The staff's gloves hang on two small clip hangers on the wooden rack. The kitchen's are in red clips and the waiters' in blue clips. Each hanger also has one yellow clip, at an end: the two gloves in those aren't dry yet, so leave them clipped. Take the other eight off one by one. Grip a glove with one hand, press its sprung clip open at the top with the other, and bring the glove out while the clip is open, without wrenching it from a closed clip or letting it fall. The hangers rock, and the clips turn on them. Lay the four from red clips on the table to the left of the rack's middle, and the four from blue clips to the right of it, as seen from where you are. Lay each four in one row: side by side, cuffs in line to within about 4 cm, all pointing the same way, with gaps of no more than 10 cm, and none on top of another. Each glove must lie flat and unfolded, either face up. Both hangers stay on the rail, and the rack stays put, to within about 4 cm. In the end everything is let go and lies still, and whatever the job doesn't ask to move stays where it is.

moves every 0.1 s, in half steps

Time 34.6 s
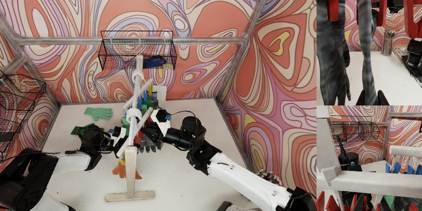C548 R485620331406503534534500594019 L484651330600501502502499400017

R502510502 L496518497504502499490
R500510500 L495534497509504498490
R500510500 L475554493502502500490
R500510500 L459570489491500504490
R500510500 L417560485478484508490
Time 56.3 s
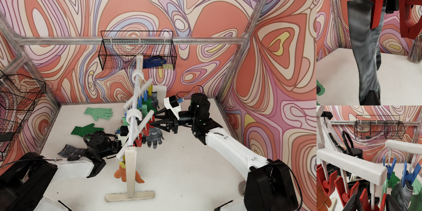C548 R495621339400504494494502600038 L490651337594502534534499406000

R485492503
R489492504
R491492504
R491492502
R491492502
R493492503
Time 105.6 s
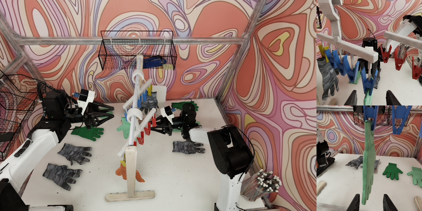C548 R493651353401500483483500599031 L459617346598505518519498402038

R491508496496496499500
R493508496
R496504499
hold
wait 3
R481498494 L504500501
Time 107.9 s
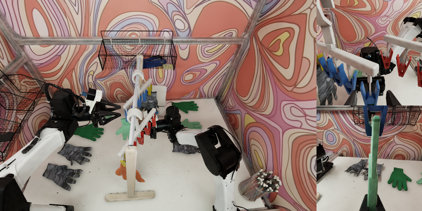C548 R474652349402500482482502598008 L466616347599503516516502401038

R499500504500502500493 L535518520492496500500
L535518518492496500500
L527514516494496501500
L519514514494496501500
L511512515496496501500
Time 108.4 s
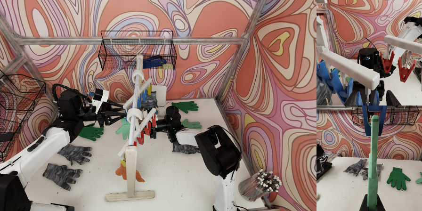C548 R474652349401500483483502598008 L471617348599504515515501401038

L508512512496496501500
L508512512496496501500
L508512512
L508512510
L506510509
L503506507
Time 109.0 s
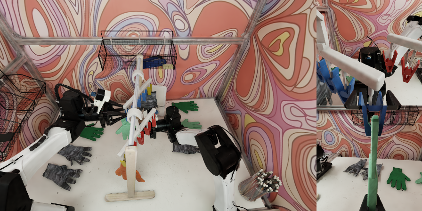C548 R474652349401500483483502598008 L472619349599504516516499401038

L501502504
hold
hold
hold
L500498498500500500472
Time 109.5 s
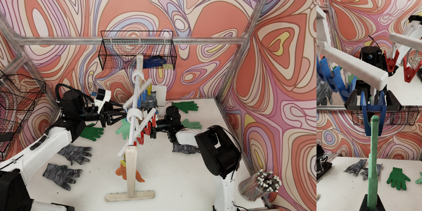C548 R474652349401500483483502599008 L472619349599504517517499401032

L500498498500500500472
L500500500500500500484
L498498500500500500492
L498498500500500500492
L498500500500500500492
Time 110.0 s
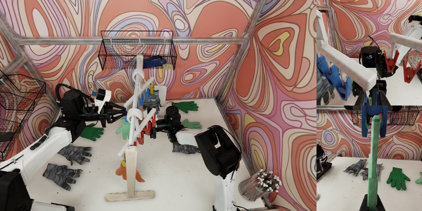C548 R474652349401500483483502599008 L472619349598505517517499401019

R505518497504498501493
R511536498506498501493
R538550502508502500493
R565558501511506496493
R612552501523522488493
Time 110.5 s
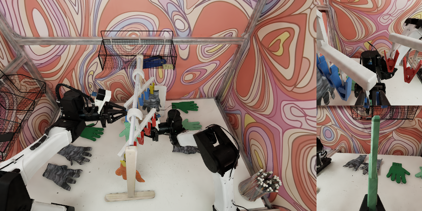C548 R477658349401501484484502599008 L472619349598505517517499401019

R643542501534538483493
R659524482547554471493 L498500498500500500520
R655510471557564461493 L498500498500502500520
R654514457551568449493 L483500492500500500512
R657528451543572442493 L468500487
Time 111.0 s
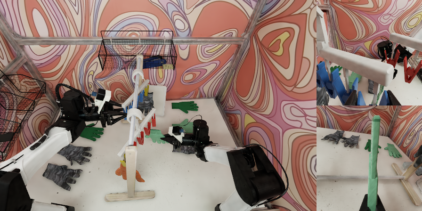C548 R510663344405520525520477595008 L471619350598505517517498402037

R668536449527572438493 L441498479498498500500
R678540449515574438493 L422494471498496500500
R682544448505576438493 L415492466500496500500
R682554440495578438493 L417494466500496500500
R672568432488576440493 L434498472500498500500
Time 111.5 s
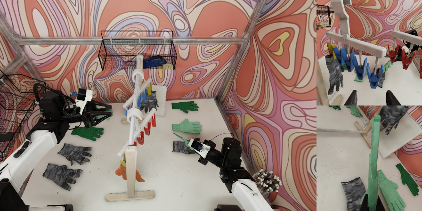C548 R544661336441538571551449569008 L455618349596505526526498403037

R662574428481574445493 L449498479500498498500
R640582435479564453493 L475494483
R622580446480554459493 L492490482
R574584460482536461493 L502490482504506499500
R535576470485520462493 L501492484
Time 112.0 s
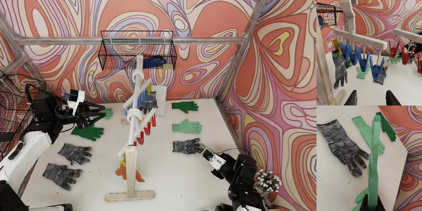C548 R567671328483552584559437551008 L450618348596505528528497404037

R480564477488500459493 L501494486
R453558480491488455493 L501494486
R443554478491486453493 L500494488
R454556474492492451493 L500498492
R471554473492498451493
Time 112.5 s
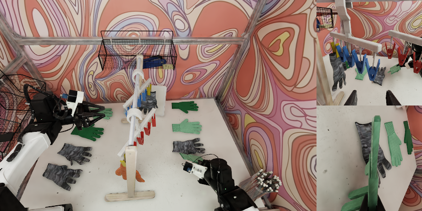C548 R551681323482562577528429564008 L450616346597504526526499403037

R481556472492504449493
R497558467489506453493 L500504502
R506560460489506455493 L500504502
R526552463490510459493 L500504502
R529538467495508466493 L500504502
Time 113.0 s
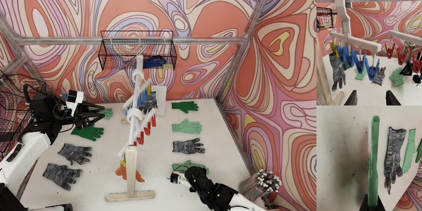C548 R544690316494570571503429571008 L450616346597504526526499403037

R526526463494508478533 L500504502
R524522456490508488533
R522512443482512500525
R522504435473518511500
R524466444481524521500
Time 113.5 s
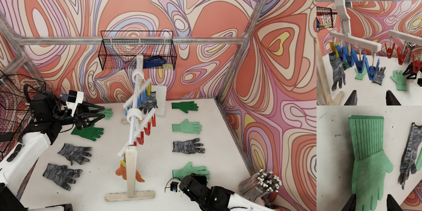C548 R545692307498577564503436577040 L450617346597504526526499403037

R526438452488528528500
R530418465496524522500
R532412476497518514500
R526430485497512504500
R520444494500508502500
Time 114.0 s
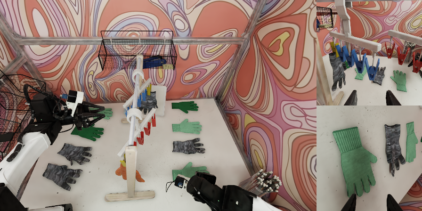C548 R545674304490576564522439576040 L450617346597504526526499403037

R517472495
R517490495
R515502495499502494500
R513502497
R511500498
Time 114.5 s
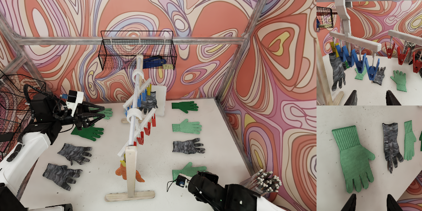C548 R546671303491576564522439576040 L450617346597504526526499403037

R510498500
R508498500
R506496501
R504496503
R502496502
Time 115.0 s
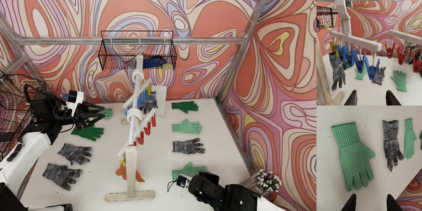C548 R547672303492577564522439576040 L450617346597504526526499403037

hold
hold
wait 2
L472516488492470511500
L442534476486440519500
L416546462476410528500
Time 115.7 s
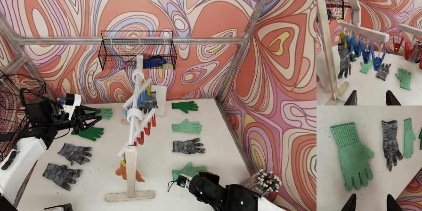C548 R547671303492576564522438576040 L444621344590510542542495410037

L409546458473394533500
L405550458467392532500
L395558456461390529500
L380562448457390522500
L370562438457390520500
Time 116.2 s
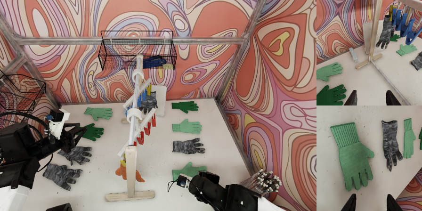C548 R547671303492576564522438576040 L430625334550531581585498448037

L369556432460392514500
L375550425463396511500
L395536435472414506500
L414520443481428504500
L445498462493454503500
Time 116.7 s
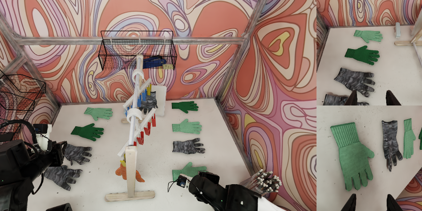C548 R547671303492576564522438576040 L409636321495553585600500506037

L466482477502474502500
L482472488508486502500
L491468494510492502500
L496468497512496502500
L498466498512498502500
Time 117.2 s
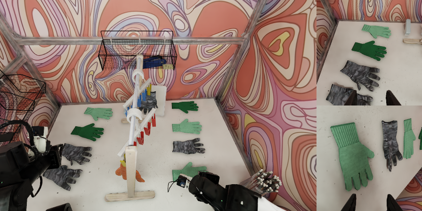C548 R547671303492576564522438576040 L406637319489555583599500513037

L500466498512498502500
L500470500510498502500
L500482500508500502500
L500492502
L502496502
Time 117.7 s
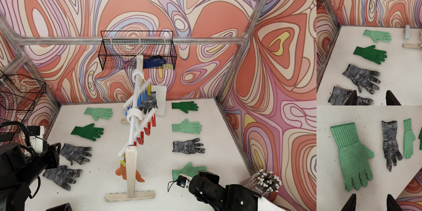C548 R547671303492576564522438576040 L406633318487551585599501515037

L501498504
hold
hold
hold
L500504500
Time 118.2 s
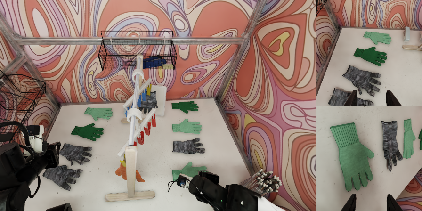C548 R547671303492576564522438576040 L406632319487550586599501515037

L502506500
L502506500
L502506500
L500504500
hold
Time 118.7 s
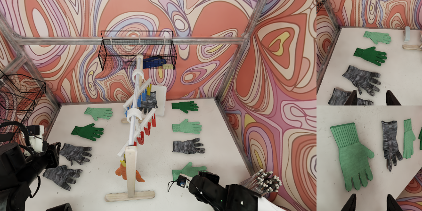C548 R547671303492576564522438576040 L406632319487550586599501514037

hold
hold
hold
hold
hold
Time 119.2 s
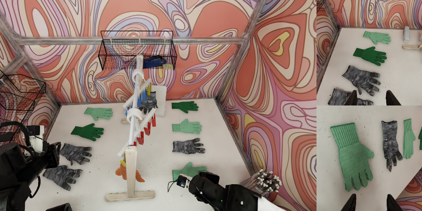C548 R547671303492576564522438576040 L406632319487550586599501514037

hold
hold
hold
hold
hold
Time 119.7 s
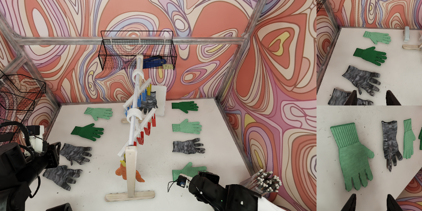C548 R547671303492576564522438576040 L406632319487550586599501514037

hold
hold
hold
hold
hold
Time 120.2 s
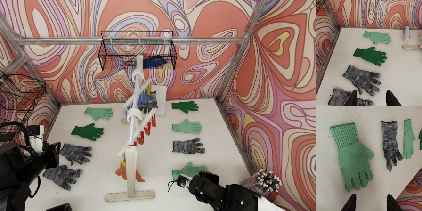C548 R547671303492576564522438576040 L406632319487550586599501514037

done
